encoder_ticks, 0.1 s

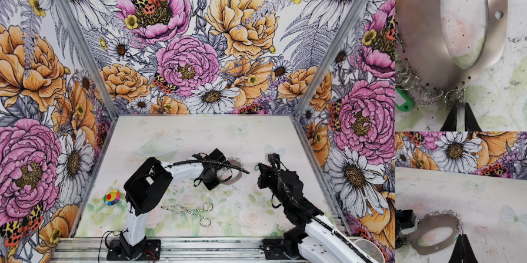R joints 24 40 18 3 8 5, 277 -210 171, 91 24 -32, 25 -97 -2, 1. L joints -48 113 73 -33 4 11, 276 -14 20, 16 -25 -96, -86 -51 0, 10. Camera -138 58 886, 65 0 -76, 0 -100 0
2316,2504,2248,2078,2137,2099,1,1506,3337,2879,1677,2090,2173,10

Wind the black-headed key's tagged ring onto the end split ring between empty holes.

2420,2479,2231,2007,2189,2147,0,1513,3273,2796,1819,2124,2173,11
